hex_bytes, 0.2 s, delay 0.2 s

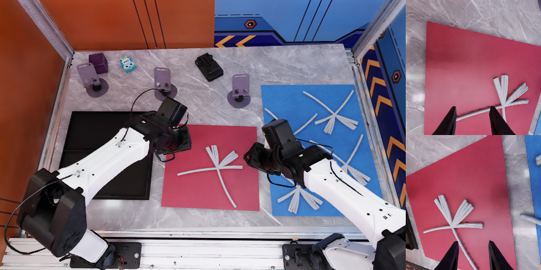R 131 775 254, -37 88 30, 87 44 -21, 35. L -81 773 305, 26 93 25, 95 -29 9, 40. Camera 863, -2 92 40, 100 2 0

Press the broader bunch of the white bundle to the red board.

7C17F585C8157BD820FFF7A58878477BC7407C6C69
